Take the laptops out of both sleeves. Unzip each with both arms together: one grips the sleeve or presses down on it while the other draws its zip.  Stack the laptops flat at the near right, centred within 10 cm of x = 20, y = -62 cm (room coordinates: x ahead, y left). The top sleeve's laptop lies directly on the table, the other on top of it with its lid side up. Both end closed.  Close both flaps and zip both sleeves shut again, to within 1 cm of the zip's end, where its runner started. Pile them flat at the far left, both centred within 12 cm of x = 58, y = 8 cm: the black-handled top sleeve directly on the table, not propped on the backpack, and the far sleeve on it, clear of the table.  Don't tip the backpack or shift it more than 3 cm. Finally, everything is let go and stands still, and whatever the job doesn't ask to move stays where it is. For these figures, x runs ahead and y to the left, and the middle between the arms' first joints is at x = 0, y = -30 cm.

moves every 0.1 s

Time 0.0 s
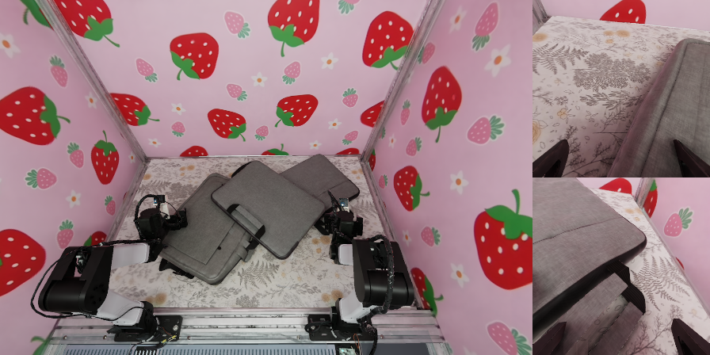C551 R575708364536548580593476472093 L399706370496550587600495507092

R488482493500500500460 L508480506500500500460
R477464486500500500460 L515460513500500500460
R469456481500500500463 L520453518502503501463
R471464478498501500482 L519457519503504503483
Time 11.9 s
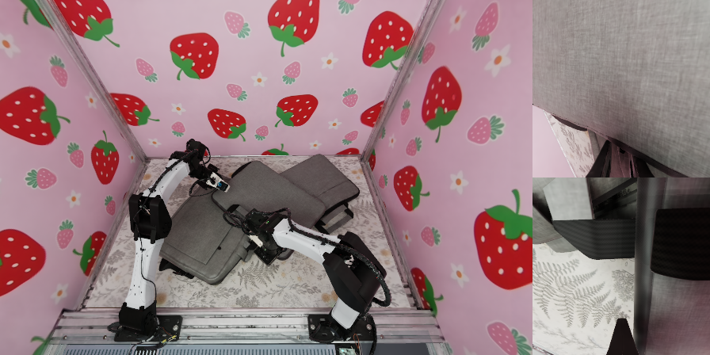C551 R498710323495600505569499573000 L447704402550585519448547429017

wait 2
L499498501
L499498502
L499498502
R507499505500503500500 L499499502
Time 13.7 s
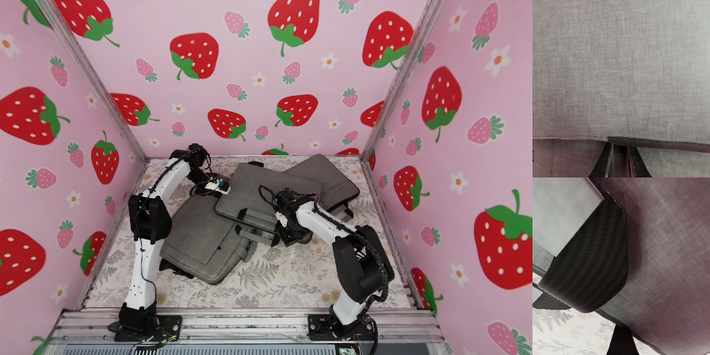C551 R518709338495600502589503545000 L445705386543590498466513407014

R507498535505506498500 L463501476484475510490
R501496539505505499500 L454505474488473507490
R496495541504503499500 L445509475493471505490
R483496534504498499500 L433508486498474506490
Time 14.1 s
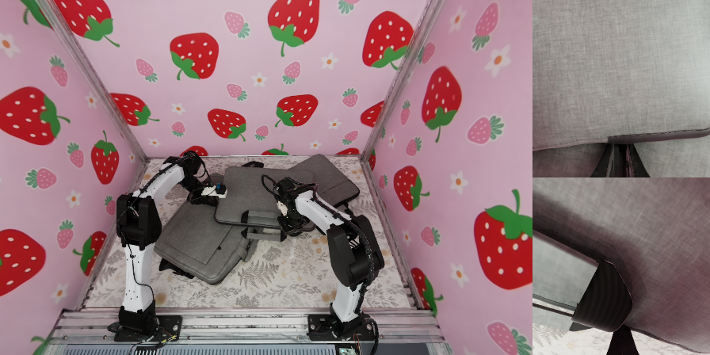C551 R519708347496600503591502541000 L442706376546588492482500402012

R472498526503495499500 L426507496501478508490
R464501513502491498500 L425506504502485509490
R458503503501488498500 L426506506503490510490
R470504497500491498500 L440503506503493511490
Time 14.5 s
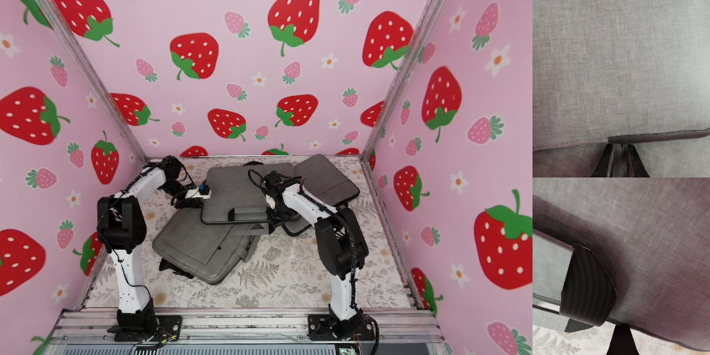C551 R506706355494600507587502548000 L425707374548588497496499400012

R486489492500495498500 L455503504502494511490
R499474489499498498500 L468502503501495511490
R503466488 L474502503501496511490
R496465498504498501500 L474502503501496510490
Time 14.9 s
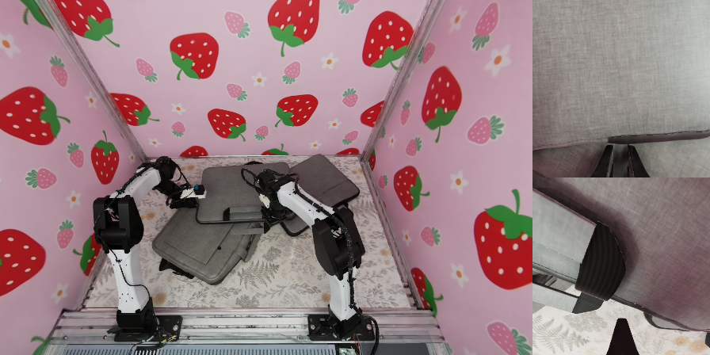C551 R504702354494600507586502551000 L422707375548588498497499400012

R488467507509497504500 L474502503501496510490
R478475518510497505500 L476501503501496510490
R471482525510497505500 L477501503501496509490
R471489526509497504500 L481501503501497509490
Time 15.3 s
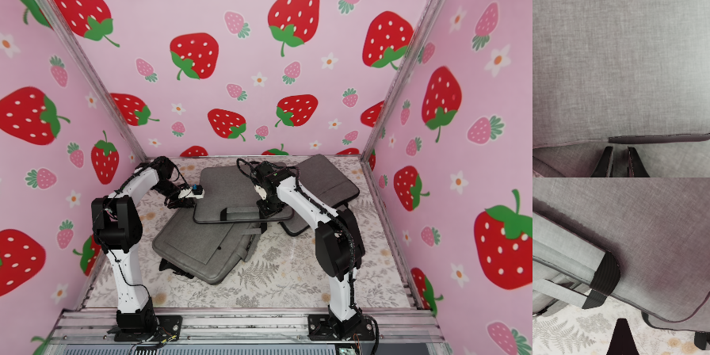C551 R498693360488598516585502553000 L418707375545589499499499400012

R471501528506497502500 L487500502501498507490
R473507527504498501500 L492500501501499505490
R473505528504498501500 L496500501501499503490
R481503517503499500500
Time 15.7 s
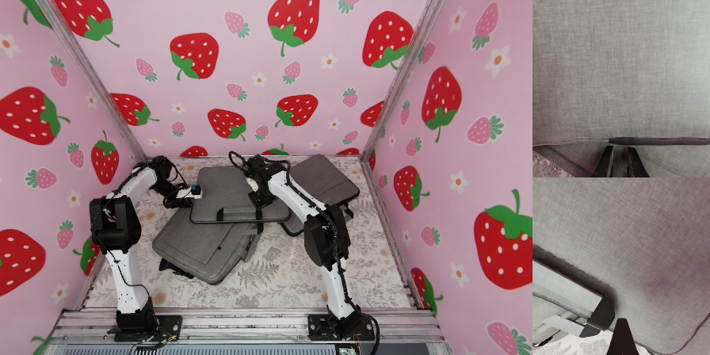C551 R491693369485597520584501554000 L416707375541591500501500400012

R484502513502499500500
R487502510501499499500
R487504511501499499500 L502500500
R488506508 L502500500
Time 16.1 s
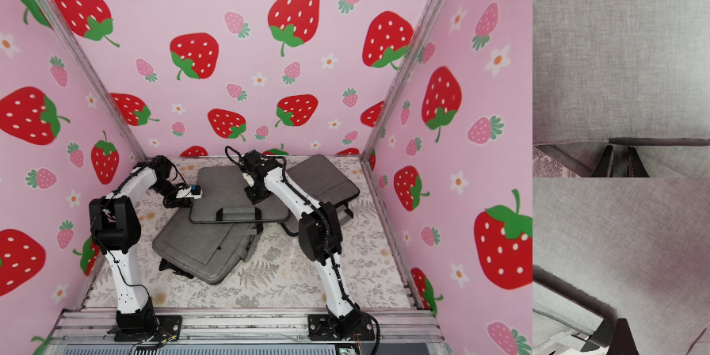C551 R486692375483596524584501554000 L415707375540592501501500400012

R490506505500499498500 L502500500
R491506504 L503500500
R492505503500499499500 L503500500
R492505503 L503500500
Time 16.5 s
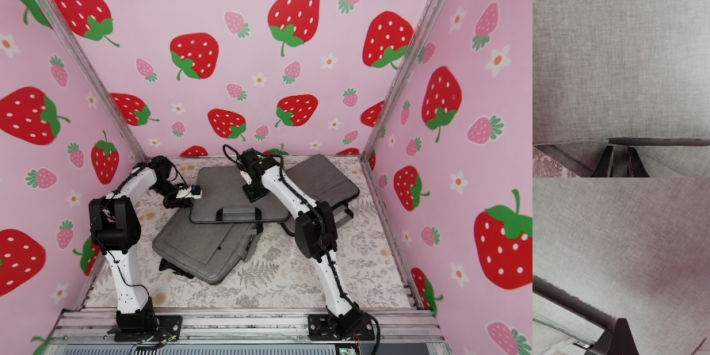C551 R484692378483596524584501555000 L415707375539592501501500400012

R492506504 L502500500
R492506503500499499500 L502500500
R494507500 L502500500
R496506497
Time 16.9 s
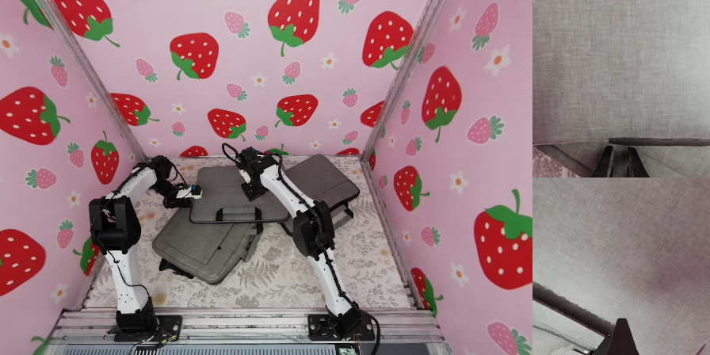C551 R483692379483595525584501555000 L415707375539592501501500400012

R496506497
R496506497
R497506497
R498505498
R500503500
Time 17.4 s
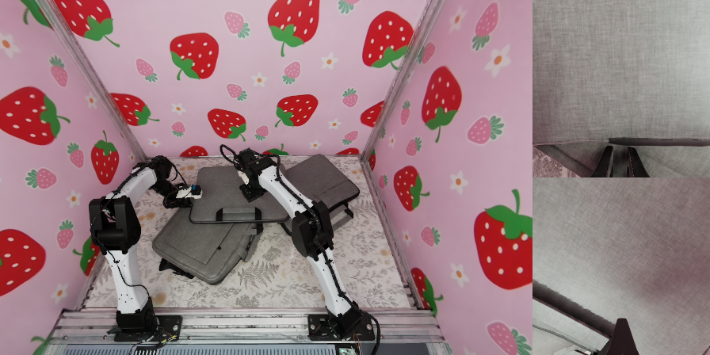C551 R481693378483596524583501556000 L415707375539592501501500400012

R501503500
R501502500
hold
hold
R486501502504498503540
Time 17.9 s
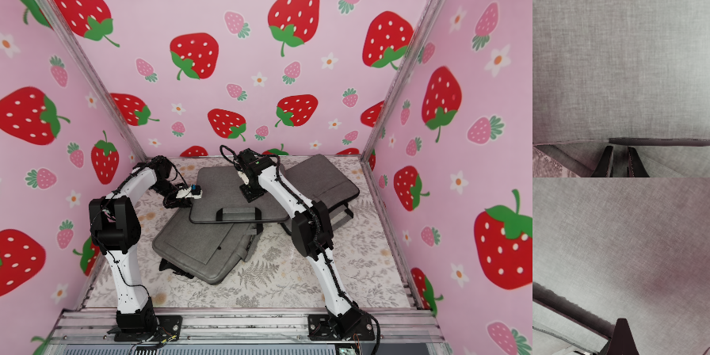C551 R482693378483596524583500555000 L415707375539592501501500400012

R470502505508496506540
R468501505508495506540
R461497508511495508531
R458496511512495510523
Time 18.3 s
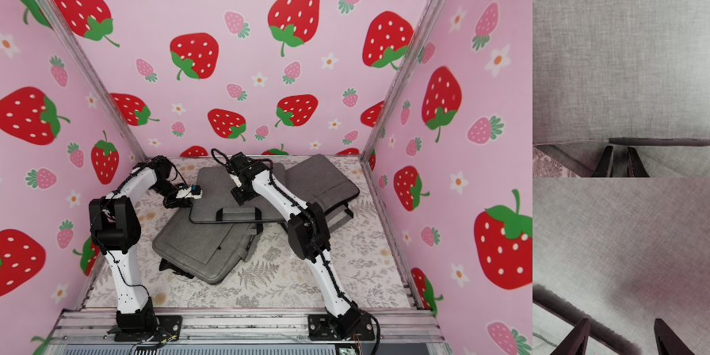C551 R472694378477593530580500560065 L415707375539592501501500400012

R466499512510496508508
R462500512511495509500
R462500512511495509500
R464498511511496509500
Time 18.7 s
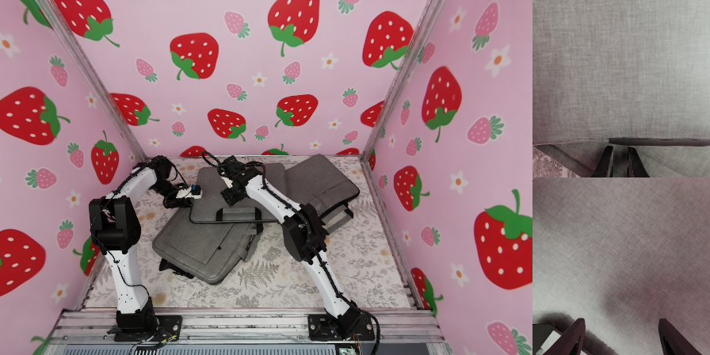C551 R463695380470589536577500563069 L415707375539592501501500400012

R474506509508497507500
R486512508505498505500
R494515507503499503500
R496513507503500502500
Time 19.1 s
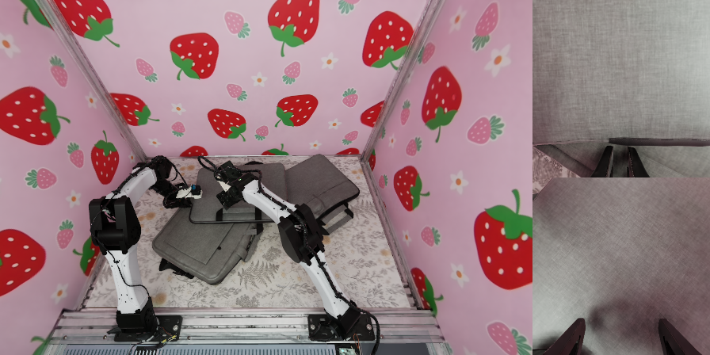C551 R457700381466586539576500565069 L415707375539592501501500400012

R496510507503500503500
R496507507503500503500
R497506505503500502500
R499506504
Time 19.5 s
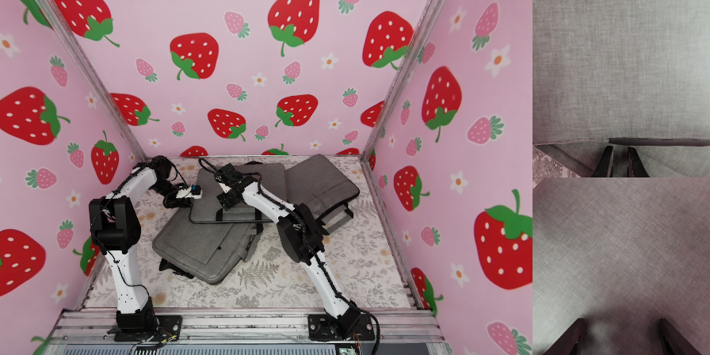C551 R457702381465585540576500565069 L415707375539592501501500400012

R501508501
R504511498
R505511496
R506511496
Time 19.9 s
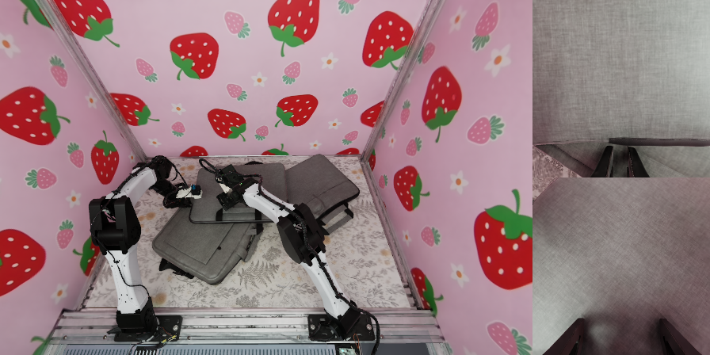C551 R456702382463582543576500565069 L415707376539592501501501400012

R506511496498500498500
R506511496497500498500
R506510496497500498500
R506511496497500498500
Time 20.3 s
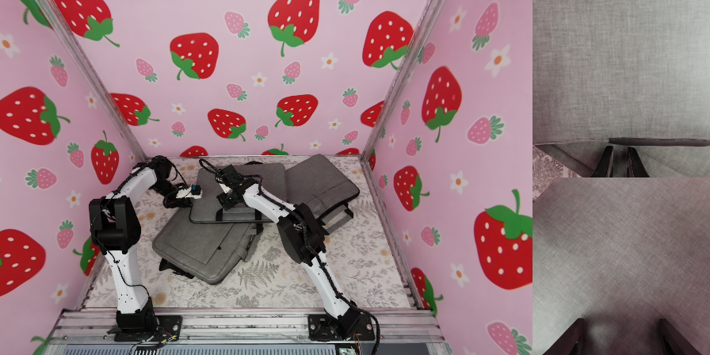C551 R456702382463582543576500565069 L415707376539592501501501400012

R505511496497500498500
R505510495497499498500
R504510495497499497500
R504510495497499497500
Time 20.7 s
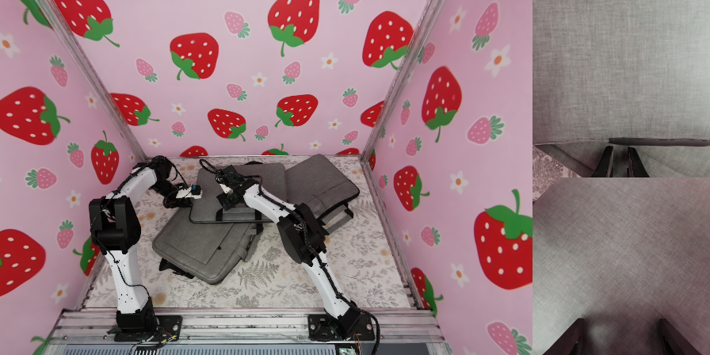C551 R456702382462582544576500565069 L415708376539592501501501400012

R504510495497499497500
R505510495497499497500
R504510495497499497500
R503509495497499498500
R503508496498499498500
R503508496498499498500
R503508496498500498500
R503508496498500497500
R503508496498500497500
R503508496497499498500
R504508497497500498500
R504508497498500498500
R503508496498499497500
R503508496498499497500
R504510495498499498500 L501500500500499500507
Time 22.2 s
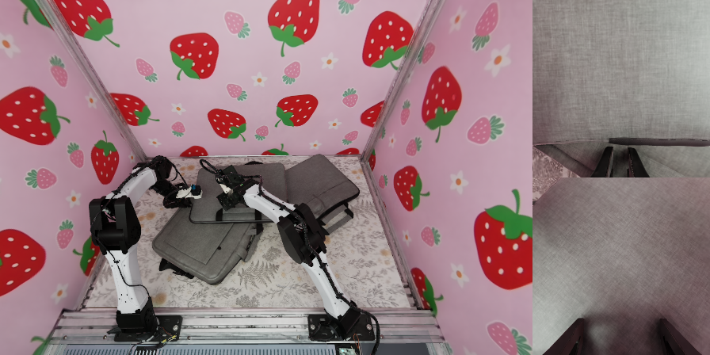C551 R456702382462582544576500565069 L415708376539592501501501400012

R504512495497499498500 L501501500500498499500
R504512495497499497500 L501501486
R504511494497499497500 L502501472
R504511495497500497500 L502501459
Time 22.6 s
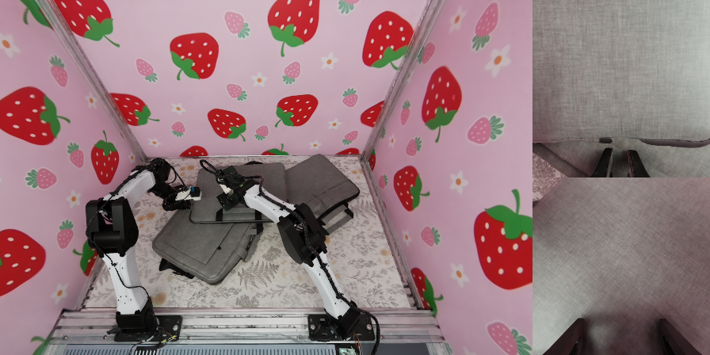C551 R456702382462581544576500566069 L415708372541591503504501400013

R504511495497500497500 L502501453
R504511495497500497500 L501501461499493501500
R504511495497500497500 L500500471499486502500
R504511495497500497500 L500500479499481502500
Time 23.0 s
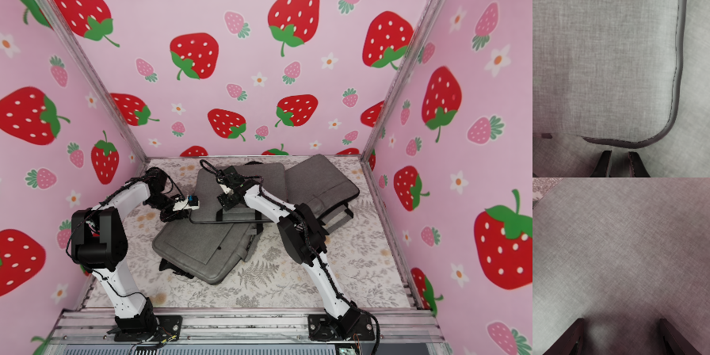C551 R456702382462581544575500566069 L416708362542591506511502401013

R504511495497500497500 L500500485499477502500
R505511495497500497500 L499500489499473502500
R505511495497500497500 L498500491500471502500
R505511495497500497500 L497500493500470503500
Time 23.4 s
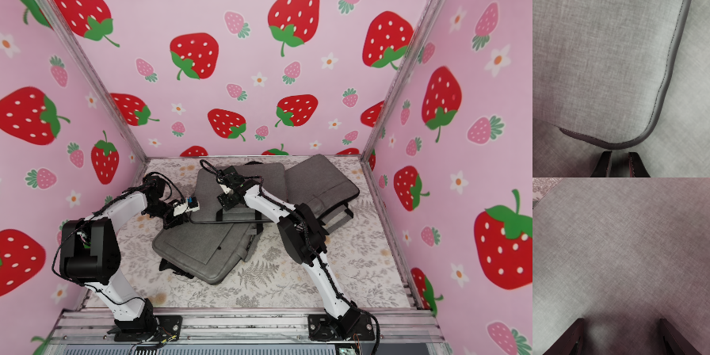C551 R456702382462581544575500566069 L417708357541590514532500405013

R505511495497500497500 L497500493500469503500
R505511495497500497500 L497500495500469504500
R505511495497500497500 L496501494499467504500
R505511495497500497500 L495501495499466504500
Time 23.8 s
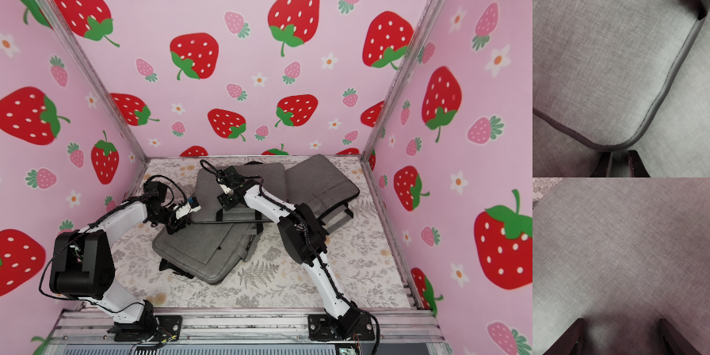C551 R456702382461581544575500566069 L418708355538590522550500413013

R504511495497500497500 L495502495499465503500
R504511496497500497500 L495502495499465503500
R505512496497500497500 L496502495499465503500
R505511496497500497500 L497503495499465503500
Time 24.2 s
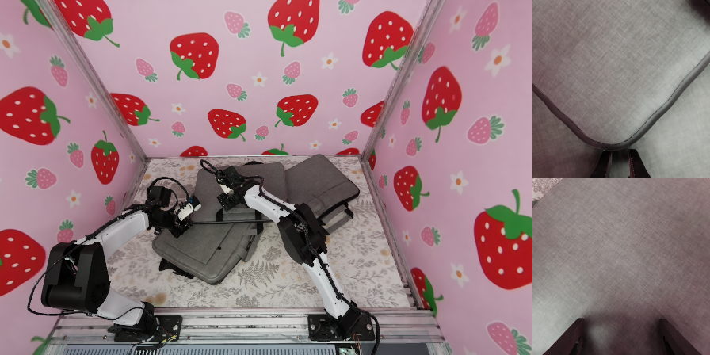C551 R456702382461581544575500566069 L420707353531591529570499429013

R504511496497500497500 L497503496500465503500
R504511496497500497500 L497503498501464503500
R504511496497500497500 L497503498501464503500
R504511496497500497500 L498503499501464502500
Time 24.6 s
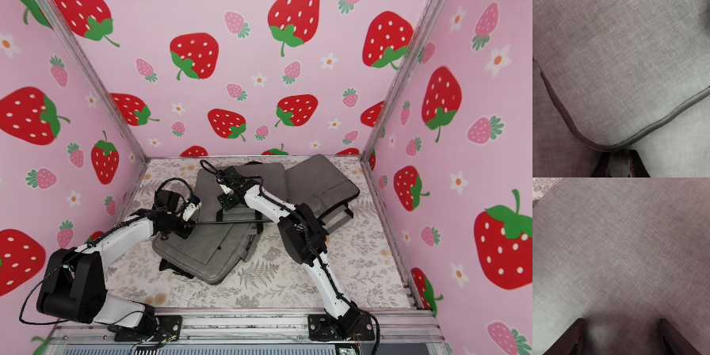C551 R456702382461581544575500566069 L423707352520591535588499453013

R504511496497500497500 L497503499502465502500
R504511496497500497500 L497502500502465503500
R504511496497501497500 L496502501503464503500
R504511496497501497500 L495502502503465503500
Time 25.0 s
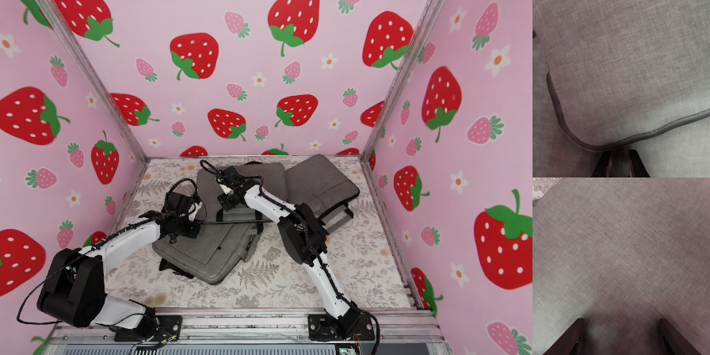C551 R456702382461581544575500566069 L426708351511592538597499475013

R504510496497501497500 L494502503503467503500
R504510497497501497500 L494502503503470503500
R505510497497501497500 L493502503503477503500
R505510497497501497500 L491502504503483503500
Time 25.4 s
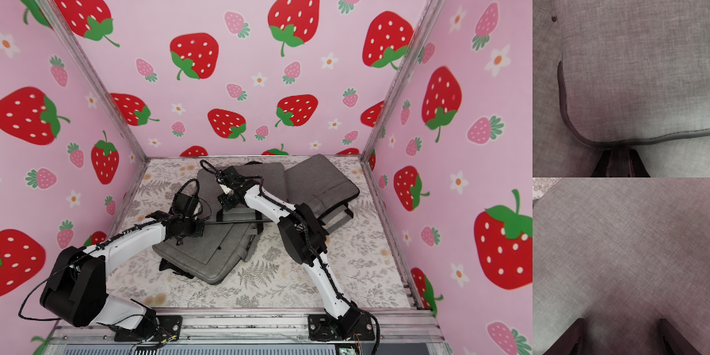C551 R456702382461581544575500566069 L427708350503592540600499494013

R504510497497501497500 L490502503503487503500
R504510497497501497500 L491502503502490503500
R504510497497501497500 L491502503502491504500
R504510497497501497500 L491502503502492504500
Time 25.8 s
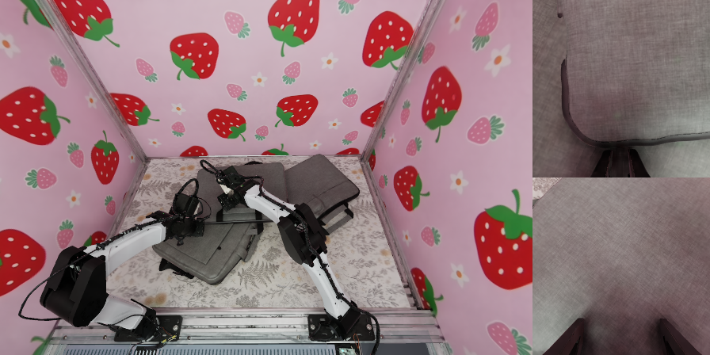C551 R456702382461581544575500566069 L427708350503592540600498498013

R504510497497501497500 L491502503502493504500
R504510497497501497500 L491502503502494504500
R505510497497501497500 L492502503502496504500
R505510497497501497500 L493502503502498504500
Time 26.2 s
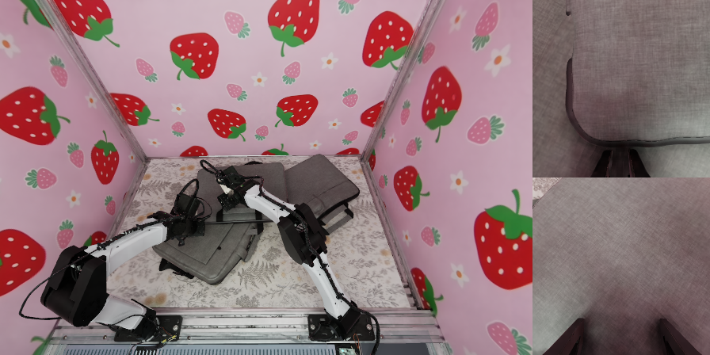C551 R456702382461581544575500566069 L427708350500591541600499502013

R505510497497501497500 L494502502501499504500
R504510497497501497500 L494502502501500503500
R504510497497501497500 L495502502
R504510497497501497500 L496502502
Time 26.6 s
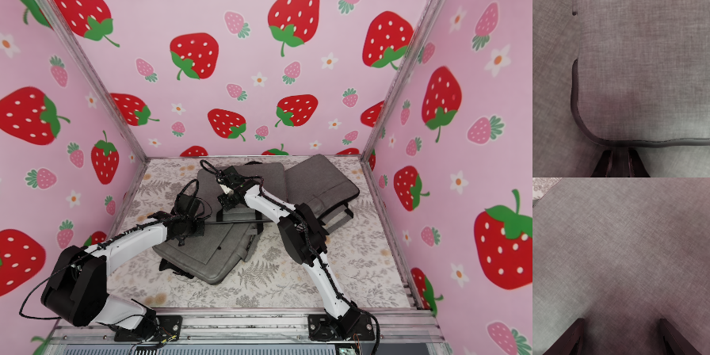C551 R456702382461581544575500566069 L426708350498591541600500503012

R504510497497501497500 L497502502
R505510497497501497500 L498502502
R505510497497501497500 L498501502
R505510497497501497500 L498501502
R504510497497501497500 L498501501
R504510497497500497500 L498501501
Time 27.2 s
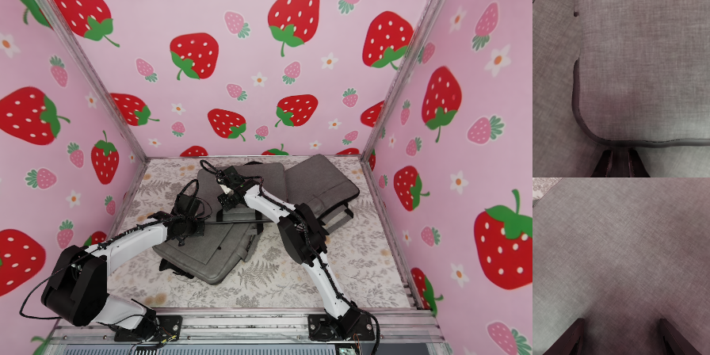C551 R456702382462581544575500566069 L426708351498591541600501503012

R504510497497500497500 L499501501
R504509497497500498500 L499500501
R504509496497500498500
R503509496497500498500
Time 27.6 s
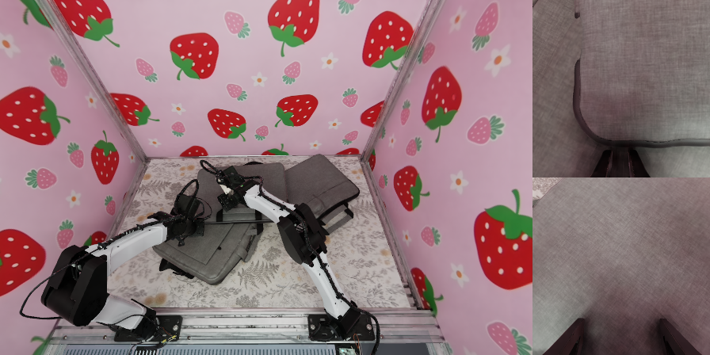C551 R456702382462581544575500566069 L426708351498591542600501502012

R503509495497500497500
R503509496497500498500
R504509496497500498500
R504509496497500497500
R503509496497500497500
R502494497498500498500
R501479499499500499500
R501472500
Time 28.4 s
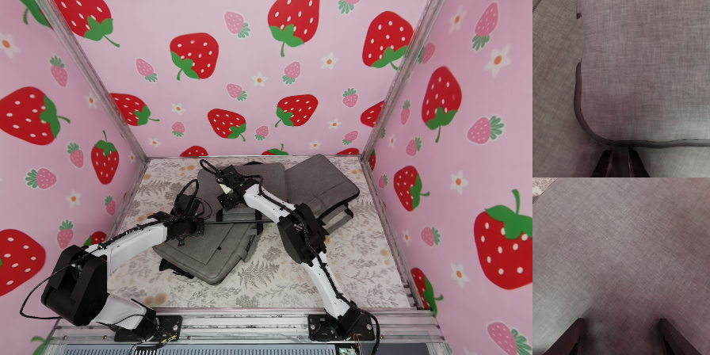C551 R457702381464583541575500566069 L426708351497591542600502502012

R507473504497504498500
R512473510496508498500
R523474513496510497500
R536475515496512497500 L501501498
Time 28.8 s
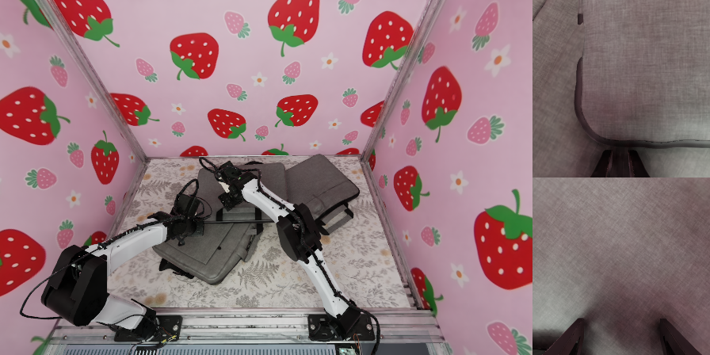C551 R461702380472590533577501564069 L425708352497590543600502502012

R538475515497511498500 L501501497
R539475517499511500500 L501501497
R539475517501510500500 L501501496
R533475516502508501500 L502501496
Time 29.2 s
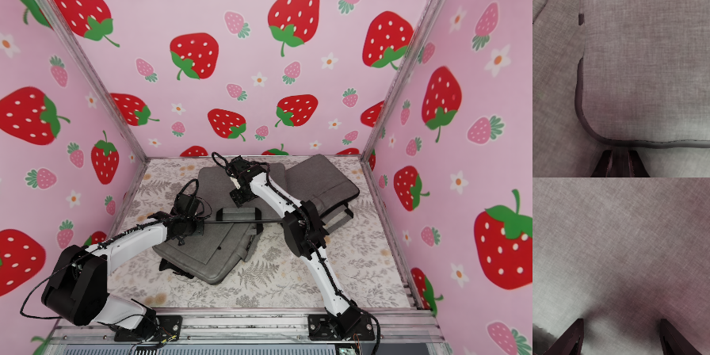C551 R473702382480594528582501557069 L425708352497590543600502502012

R540476514501508500500 L502501496
R545476513501508500500 L501501496
R542476512502507500500 L501501496
R528484511504505501500 L501501496
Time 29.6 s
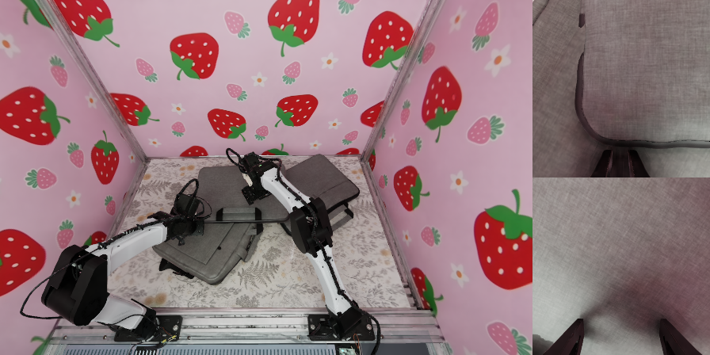C551 R486703383485596523586501552069 L425708352497590543600502503012

R512492511506503502500 L501501496
R503495510507502503500 L501501496
R502499511506502503500 L501501496
R502502509506502502500 L501501496
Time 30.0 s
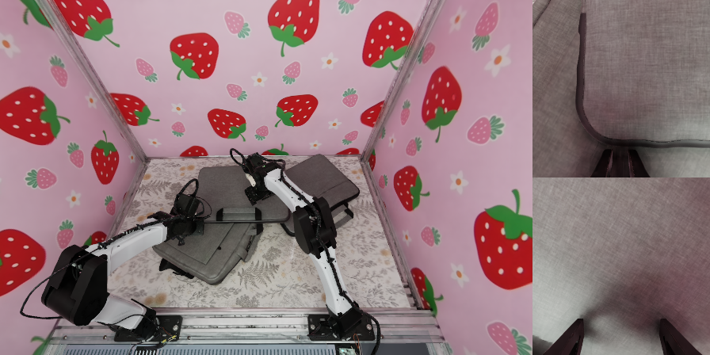C551 R487703383484595525586501551069 L425708352497590543600502503012

R503504508505502502500 L502501496
R504506506504502501500 L502501496
R505509505503502500500 L502501497
R505508505503502500500 L514501498499499500500
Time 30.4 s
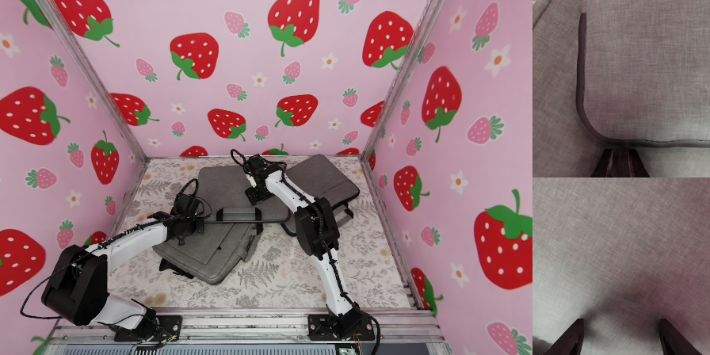C551 R487703383482594528586501551069 L425708352497590543600502504012

R505508505 L527500500
R505507505 L537500502
R505506505 L544499502
R505506505 L546499502
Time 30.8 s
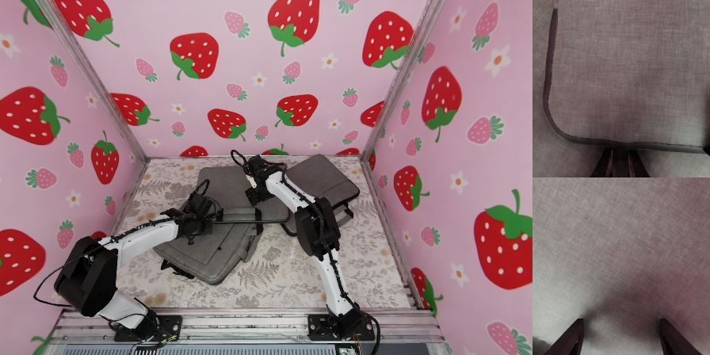C551 R487704383482594528586501551069 L432708352493591542600504509013

R505506505 L548499502501503499500
R505506505 L548499503501504499500
R505505505 L545499503501505498500
R505505505 L541499503501505497500
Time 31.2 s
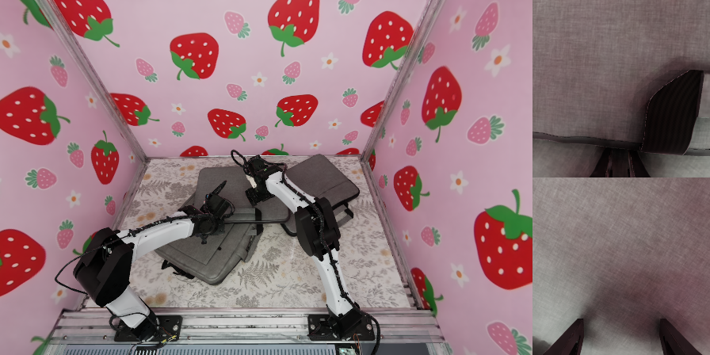C551 R487704383482594528586501551069 L443709352490591541599506511013

R505505505 L532499503501506497500
R505505505 L530499503502506497500
R505505505 L530499503502506496500
R504505505 L530499503502506496500
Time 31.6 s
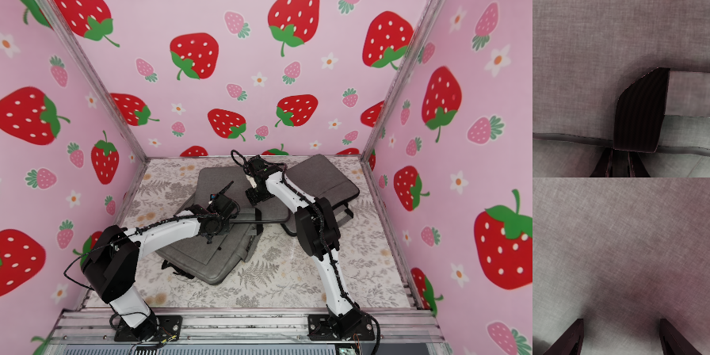C551 R487704383482594528586501551069 L446709353489591541599507511013

R505505505 L530499503501507496500
R505505505 L530499503501507496500
R505505505 L530499503501507496500
R505505505 L530499503502506496500
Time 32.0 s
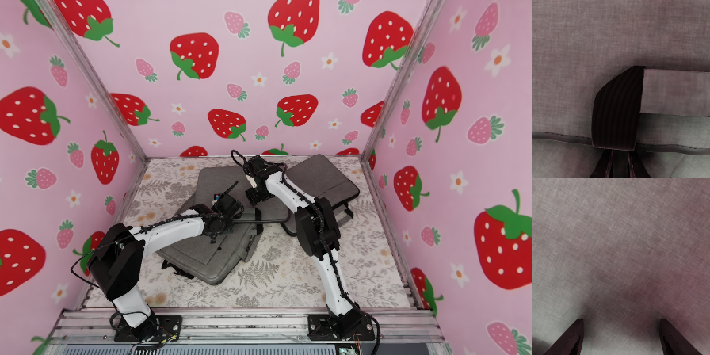C551 R487704383482594528586501551069 L450709353489591541599507511013

R505505505 L528499503502506496500
R505505505 L525499503502506496500
R505505505 L522499503502506496500
R505505505 L521499503502506496500
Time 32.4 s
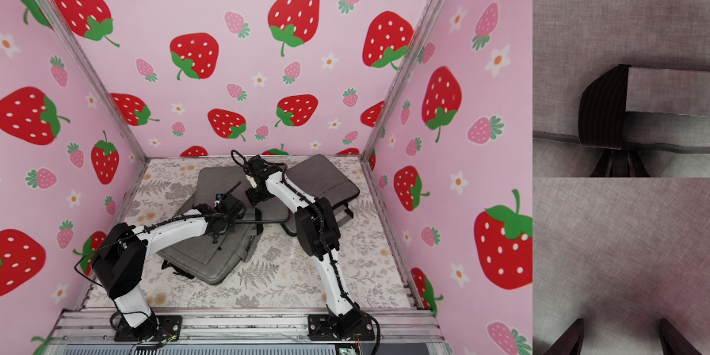C551 R487704383482594528586501551069 L452709353489591541599507511013

R505505505 L521499503502506495500
R505505505 L519499503502506496500
R505505505 L515499503501505496500
R505505505 L511499503501504496500
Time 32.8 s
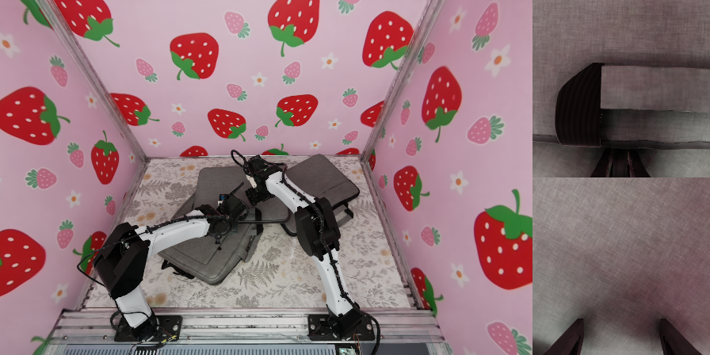C551 R487704383482594528586501551069 L455709353491590542600506508013

R505505505 L507499503500503497500
R505505505 L505499502
R505505505 L503499502
R505505505 L501499502
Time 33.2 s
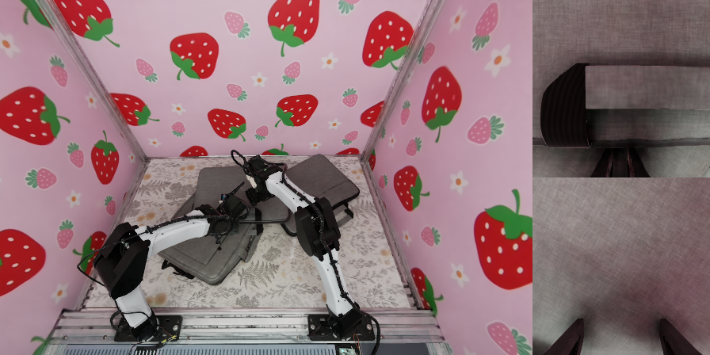C551 R487704383482594528586501551069 L457709353495591542600504505012

R504505505 L500499502
R505505505 L499499502
R505505505 L499499502
R504505505 L499499502
R505505505 L499499502
R505505505 L499499502
R505505505 L499499502
R504505505 L499499502
R504505505 L499499502
R505491499498501498466 L499499502501499500490
